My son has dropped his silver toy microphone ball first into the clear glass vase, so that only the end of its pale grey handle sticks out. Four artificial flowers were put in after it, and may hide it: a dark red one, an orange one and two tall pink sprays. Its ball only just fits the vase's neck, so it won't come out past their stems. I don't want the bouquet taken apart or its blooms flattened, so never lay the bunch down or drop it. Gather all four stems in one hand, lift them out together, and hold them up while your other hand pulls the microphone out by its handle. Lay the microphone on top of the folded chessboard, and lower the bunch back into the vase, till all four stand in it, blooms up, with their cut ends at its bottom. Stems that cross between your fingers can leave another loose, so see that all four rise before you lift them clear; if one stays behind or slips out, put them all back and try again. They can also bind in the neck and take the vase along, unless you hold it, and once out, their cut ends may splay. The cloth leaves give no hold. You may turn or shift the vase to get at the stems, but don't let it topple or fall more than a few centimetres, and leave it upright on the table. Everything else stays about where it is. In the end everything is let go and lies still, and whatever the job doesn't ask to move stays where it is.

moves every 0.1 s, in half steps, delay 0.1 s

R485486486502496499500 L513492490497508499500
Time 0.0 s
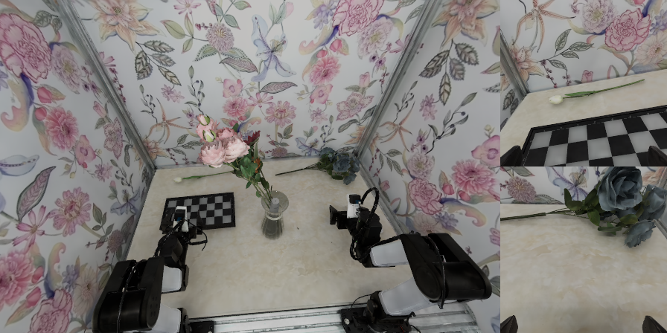C547 R594691366498531595600497503095 L436676354493504600598519506095

R470474473504492500500 L527484482495518499500
R454456457506486499500 L541476471492526498500
R447448453507486500500 L551482468487534498500
R448456452504486500500 L551502468480534498500
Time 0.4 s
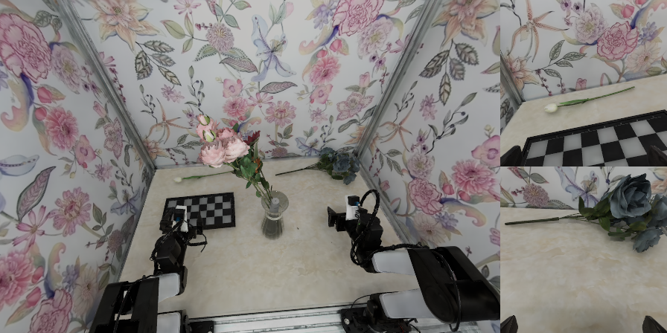C547 R588686362493527596600497509095 L439669352500501600598519500095

R451468448501488497500 L551518468476534498500
R454476446496490498500 L553520469475536496500
R456478445496490498500 L552510470477536497500
R457474447496490498500 L552502470478536499500
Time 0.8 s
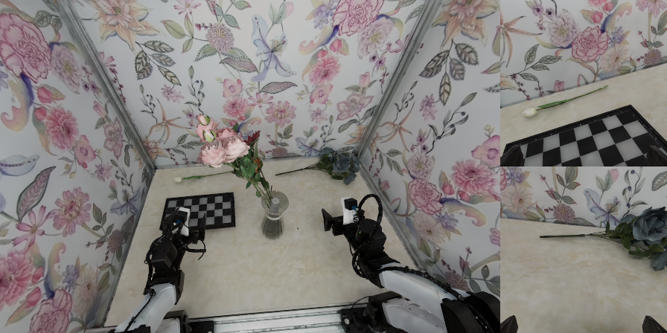C547 R578676354482520596598496519095 L447667346515507599597518484095

R458478448495490496500 L551492472481536500500
R457478451495490496500 L551488472483536498500
R458466457498490497500 L550490471483536498500
R459450462501490497500 L550492471483536498500
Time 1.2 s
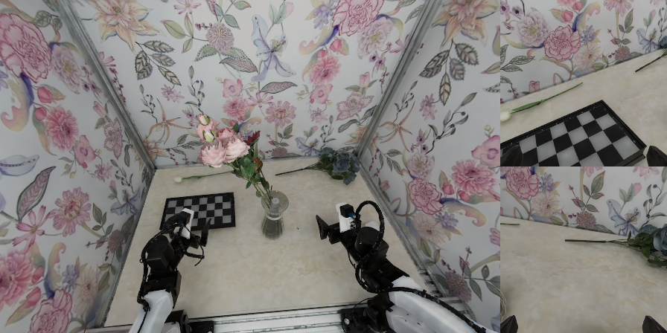C547 R569670345473519594596495529095 L454664342531513594593516467095

R458440464503490498500 L548488472485536497500
R457434467506490499500 L548486472487536498500
R458434469506488499500 L547484470487536498500
R460430472508488498500 L547482470489536497500
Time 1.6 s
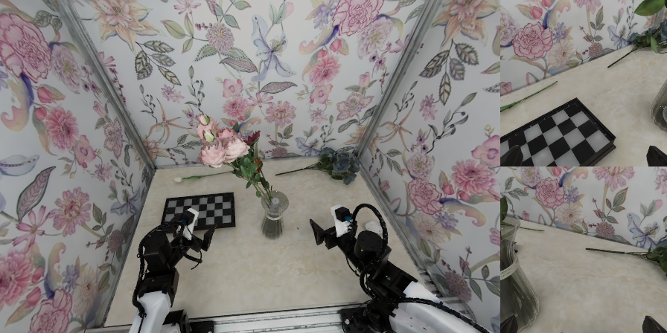C547 R560661338463516591592493538095 L460663338546519587587512452095

R454430476510486497500 L545480471490538499500
R447428480512484497500 L547482473490538499500
R444432484512482497500 L547482473492538498500
R436444501513480499500 L547482473492538498500
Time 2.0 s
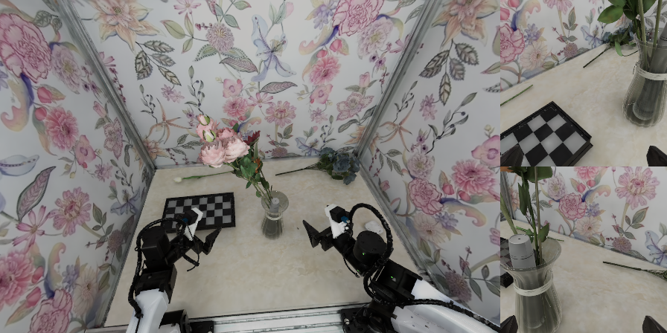C547 R551652334453513587587491548095 L466660335559522578578509438095

R431452513514478501500 L547486473489538497500
R425454519515478503500 L545484474492536498500
R439448511517480506500 L537484476494528497500
R445440509520480511500 L532486476496526498500
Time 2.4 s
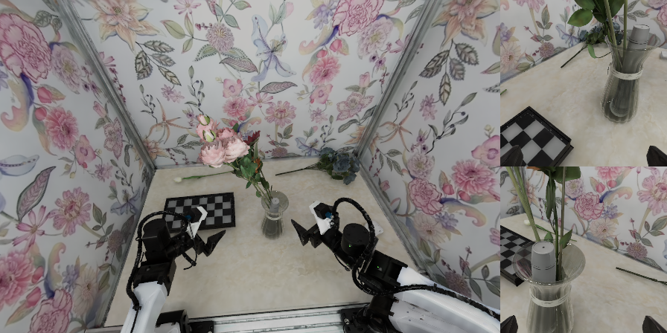C547 R542653336446517583582486556095 L471659332570525567568504427095

R452436510523482515500 L527486479496524498500
R454444513519484512500 L527482482498524497500
R458448511516486511500 L525482483498522497500
R466446509516488511500 L523484484499518498500
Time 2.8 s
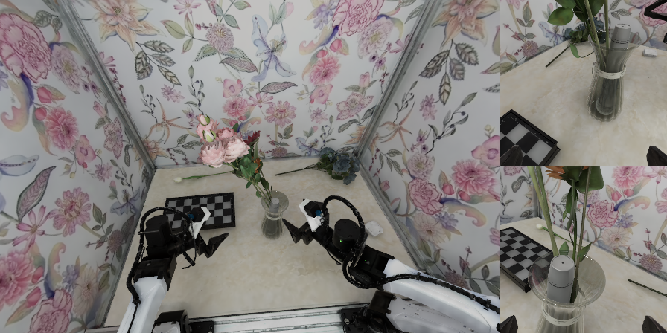C547 R535652338440514579577484562095 L474659330576527559561501421095

R472446507516490511500 L521482485499516498500
R478450506513492511500 L516484488501514497500
R481454507513494511500 L514484489499514498500
R480456509513494511500 L514486489499514498500
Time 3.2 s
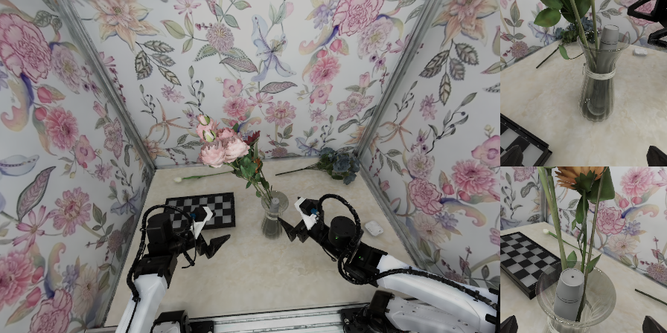C547 R531651339436511576574483565095 L476659329579527555557499418095

R478458510512494509500 L514482489501514497500
R482458508512494509500 L514484489501512497500
R488454507512496509500 L513486490501510497500
R493456504511498510500 L511484491502508499500
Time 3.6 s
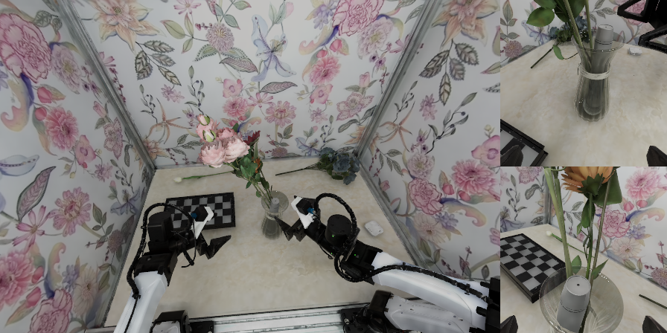C547 R529651340434510575573483566095 L477658329581528552555498416095

R496458505510498508500 L508484493503508498500
R496462505510500508500 L506484494503508498500
R496462505510500508500 L506484494503506498500
R498468504507500508500 L504486495
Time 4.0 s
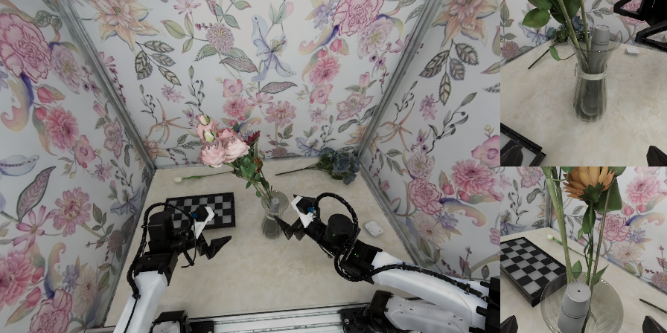C547 R528649340434508574572482567095 L478658328582528551553499415095

R499480503 L502492496
R501492502 L502496496
hold
hold
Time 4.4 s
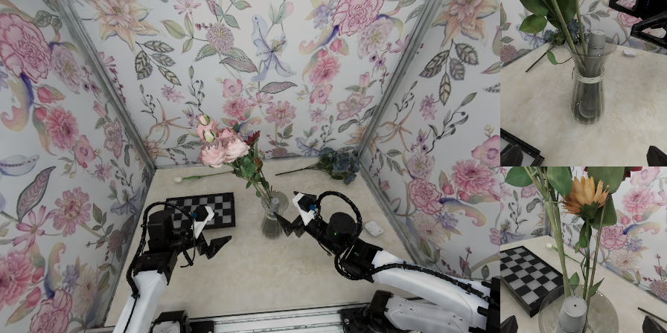C547 R528646340433504574573483566095 L478657328583527550552499415095

hold
hold
hold
hold
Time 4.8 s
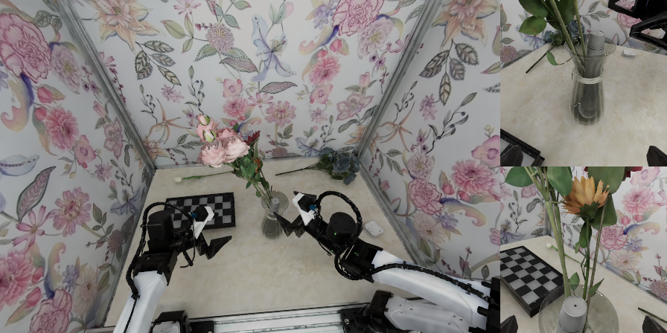C547 R528645340433504574573483566095 L478656328583526550552499415095

R483490515504502502500
R463480529509504507500
R445468544513508511492
R442458551515510514492
R450452541518510515495
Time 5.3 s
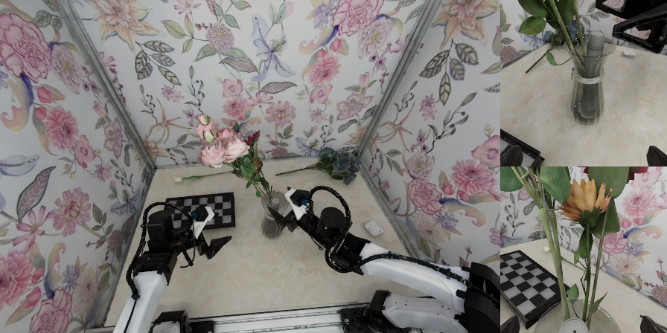C547 R522645346434502575574483565090 L478656327583526550552499414095

R455454545515508514500
R454464548513508511500
R452478556509506507500
R455490554505504504500
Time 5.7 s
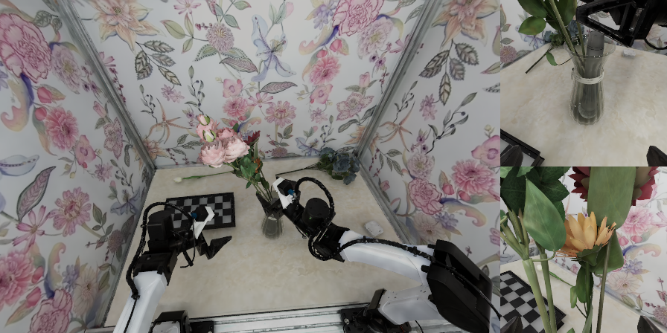C547 R513639354436493577577483562088 L478656327583526550552499414095

R470496539
R475498533
R479500531
R481504530
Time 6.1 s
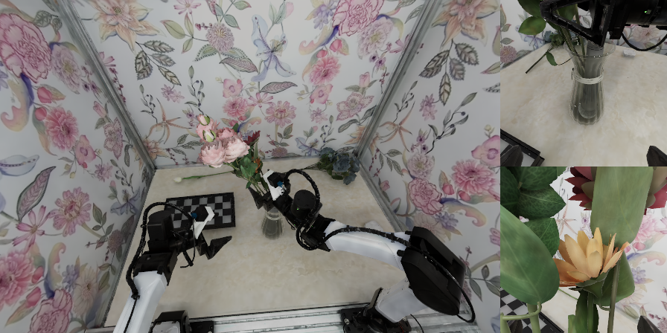C547 R507638361437491577577483561088 L478656327583526550552499414095

R490508522499502498471
R498510513499502498471
R506508510499500498463
R510510513499500498477
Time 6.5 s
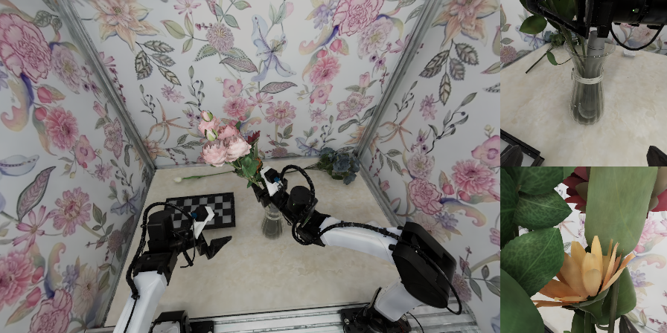C547 R505637364438490578578483561054 L478656327583526550552499414095

R513510513499502498474
R512512512498502497484
R508516509496500498491
R507516508
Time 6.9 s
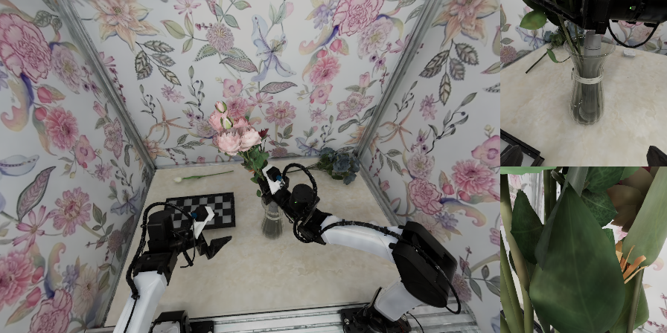C547 R507637365437489577578483561024 L478656327583526550552499414095

R506516506499512494500
R507516508500526493500
R508516509503540489500
R508516509504550486500
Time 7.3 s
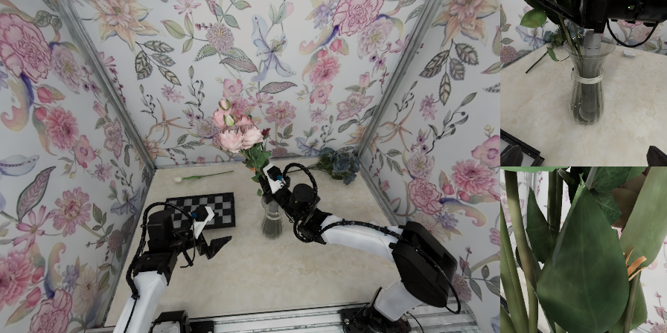C547 R508637366441489580580482557023 L478656327583526550552499414095

R510514513505556485500
R518512515507560484500
R523510515508560486500
R526508513508560486500
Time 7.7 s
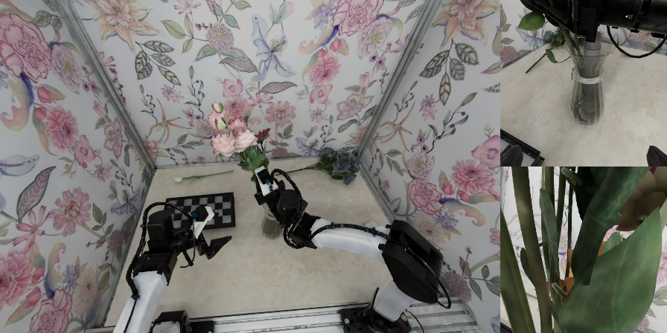C547 R506637367460489591589474537023 L478656327583526550552499414095

R524508509504546491478
R519506505501530495478
R518512503499518494490
R507520500497512490500
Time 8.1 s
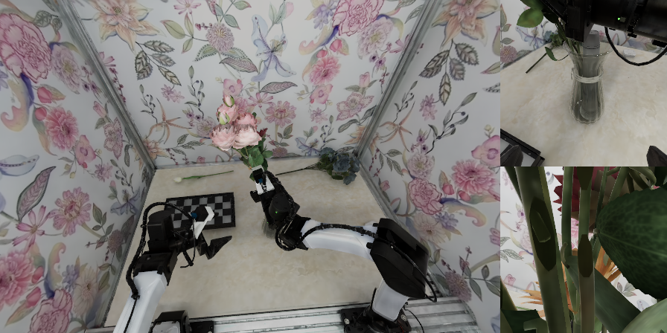C547 R508636368477485596594473518003 L478656328583526550552499415095

R502522499497508490500
R500522500497506490500
R498522501497504490499
R498522501497502490499
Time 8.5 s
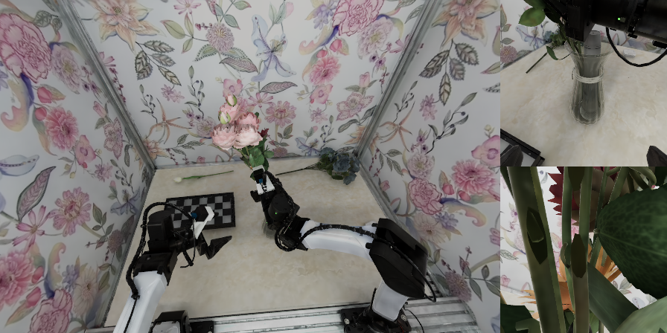C547 R509635368480485597595473515003 L478656328583526550552499415095

R498520501497502490499
R498520501497502490499
R498520501495500491499
R499520503495500491499
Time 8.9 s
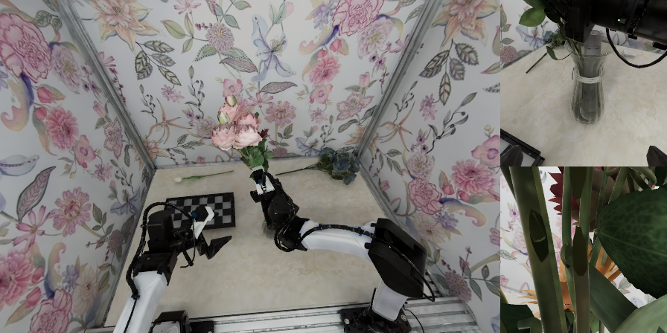C547 R509636368481484597595472514003 L478656328583526550552499415095

R499520503495500491499
R498518501495500491499
R497518502495500491499
R498516501496500493499
R498516501496500493499
R498516501496500493499
R498516501496500493499
R498514501497500495499
R498514501497500495499
R500512493497500495514
R503508485497500495508
R505504474
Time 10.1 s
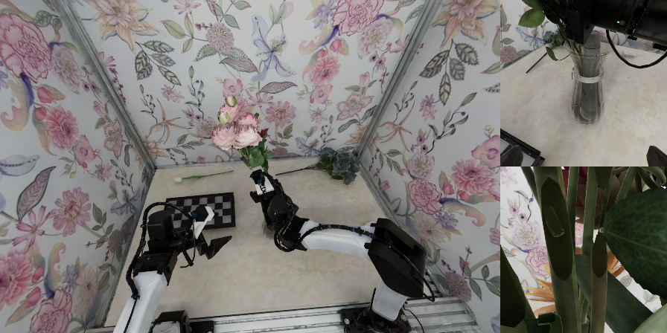C547 R509639368481488598593466514009 L478656328583526550552499415095

R506466459507498517500
R506464459506490522532
R506464464504482526532
R504448475504472535540
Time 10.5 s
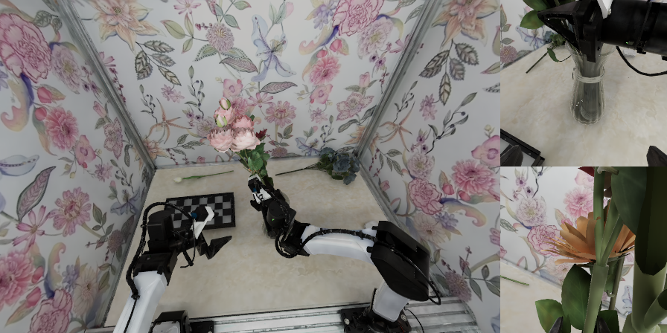C547 R510645364480495598589457516033 L478656328583526550552499415095

R505428481503462545535
R499428487503454549540
R494418494502450555525
R487414498503448556511
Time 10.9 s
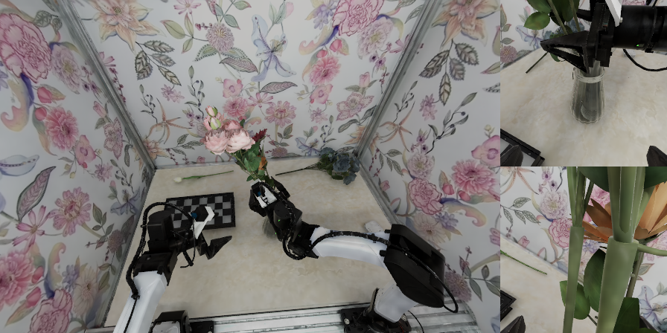C547 R510648362465502594585458532088 L478656328583526550552499415095

R483418498500448556500
R485420495504460551500
R483422491504466546500
R484426493505472544500
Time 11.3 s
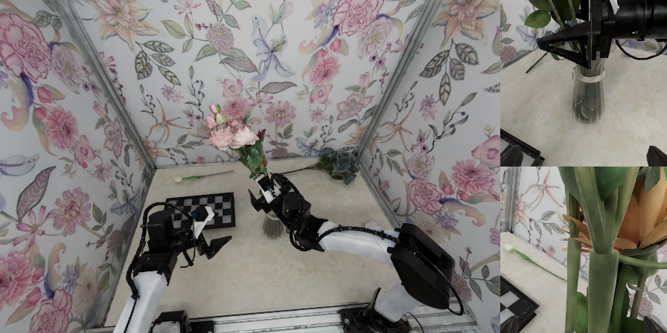C547 R508647364448503586581468550094 L478656328583526550552499415095

R487426498505474544500
R488428503506480541500
R489428504506484538500
R491430505506488538500
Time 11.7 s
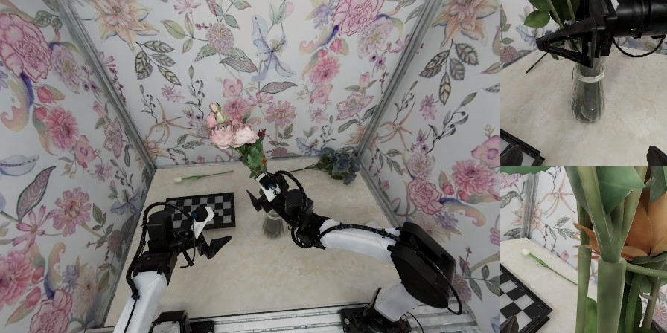C547 R506647364440503580576472558094 L478656328583526550552499415095

R495430503507492535500
R497430502507494535500
R499430503507496535500
R499430503509496534500
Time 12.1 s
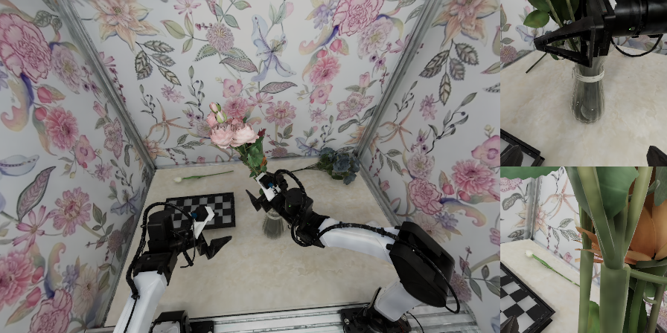C547 R506647364439503579576473560094 L478656328583526550552499415095

R501432502509496532500
R500434500510498529500
R501436497513498525500
R500440496514498520500
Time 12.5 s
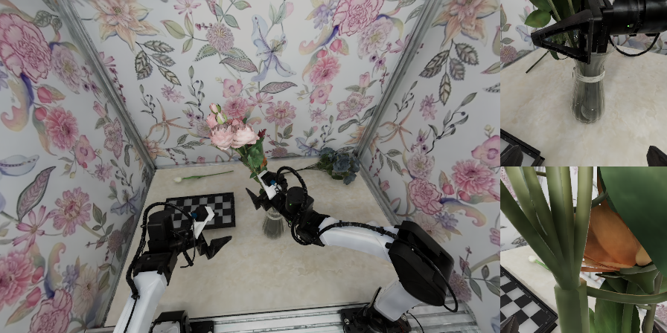C547 R506646365438501578577480561094 L478656328583526550552499415095

R500444496515498517500
R500452496513500513500
R501462497511500510500
R502476496508500505500
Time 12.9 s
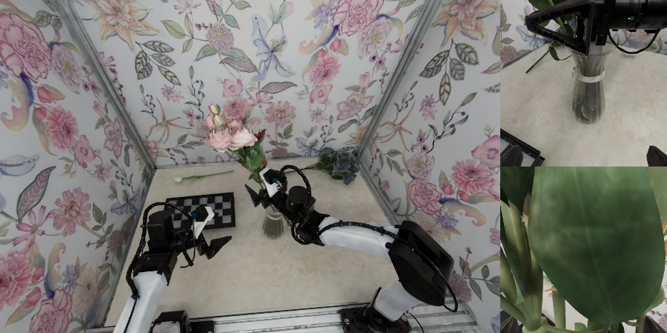C547 R505641365438494578578483561094 L478656328583526550552499415095

R501486497
R501494497
hold
hold
